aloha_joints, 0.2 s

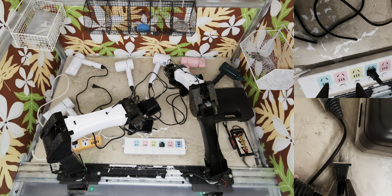R joints 18 141 113 -68 40 97, 459 -260 17, 12 -64 -76, -98 -22 4, 13. L joints -59 96 75 -57 0 -50, 184 4 113, 10 -18 -98, -17 -97 16, 41. Camera -119 -17 898, 52 2 -86, 2 -100 -1
[-1.032, 1.681, 1.312, -0.988, 0.005, -0.880, 0.43, 0.322, 2.467, 1.980, -1.185, 0.706, 1.695, 0.13]

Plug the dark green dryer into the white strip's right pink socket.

[-1.005, 1.591, 1.244, -0.830, 0.064, -0.763, 0.44, 0.357, 2.425, 2.086, -1.343, 0.687, 1.742, 0.00]
